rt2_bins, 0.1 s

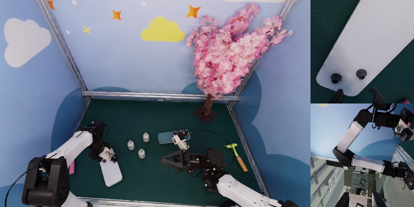R 172 -41 278, 0 99 11, 13 11 -99, 31. L 272 288 73, -2 0 -100, -90 43 2, 39. Camera -56 -1 860, 68 0 -73, -1 -100 0

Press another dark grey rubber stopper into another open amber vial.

0 128 128 128 128 128 128 167 128 128 126 128 128 128 145
